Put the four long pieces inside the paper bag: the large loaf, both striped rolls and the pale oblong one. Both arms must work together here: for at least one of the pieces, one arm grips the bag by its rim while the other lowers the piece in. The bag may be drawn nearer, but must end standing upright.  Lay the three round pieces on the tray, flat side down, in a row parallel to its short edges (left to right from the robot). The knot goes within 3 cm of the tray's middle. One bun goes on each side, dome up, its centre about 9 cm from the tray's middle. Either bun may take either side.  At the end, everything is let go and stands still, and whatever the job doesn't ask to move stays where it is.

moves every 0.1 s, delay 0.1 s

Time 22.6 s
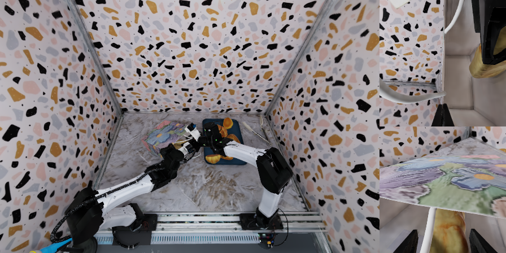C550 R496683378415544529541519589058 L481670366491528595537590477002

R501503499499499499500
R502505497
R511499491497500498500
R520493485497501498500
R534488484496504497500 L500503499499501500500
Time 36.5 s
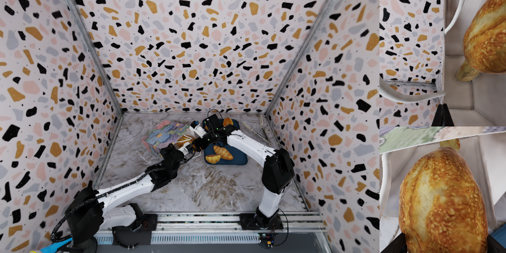C550 R510684374439576520559528575076 L481670366491528596537590477002

R492498500
R494496498
R495493498
R496493498
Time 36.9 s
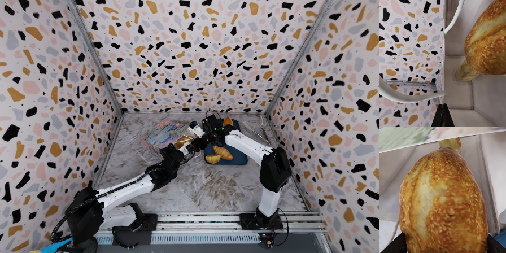C550 R509686374439577519559528576076 L481670366491528596537590477002

R497493499
R497493499
R497494498
R498498497
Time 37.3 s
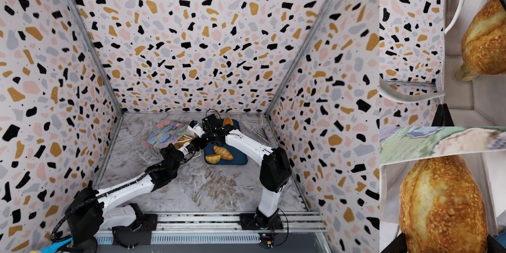C550 R508684375438576520559528576075 L481670366491528596537590477002

R499502495
R500503496
R501502497
hold
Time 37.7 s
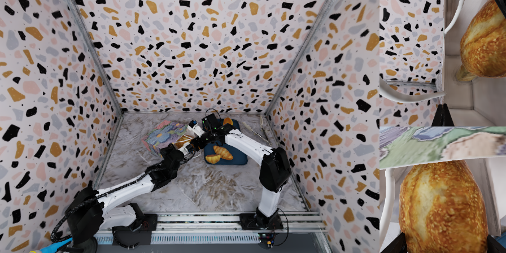C550 R508684374438576519558529576075 L481670366491528596537590477002

hold
hold
hold
R500499500500500500522
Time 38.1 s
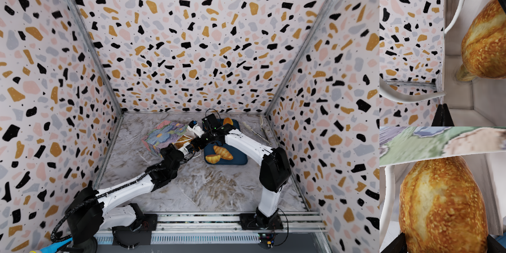C550 R508684374438576518558529576075 L481670366491528596537590477002

R500499501500500500522
R500500501500500500514
hold
hold
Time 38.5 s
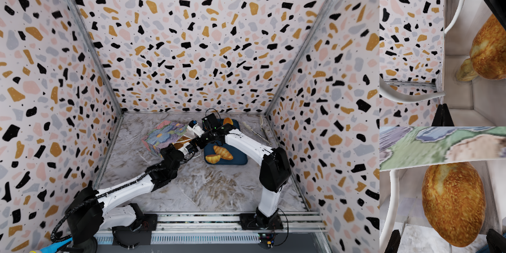C550 R508684374437576518558530576096 L481670366491528595537590477002

R501502500
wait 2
R502502499
R503503497498500498500
R508495492500499499500
R513486487502498501500
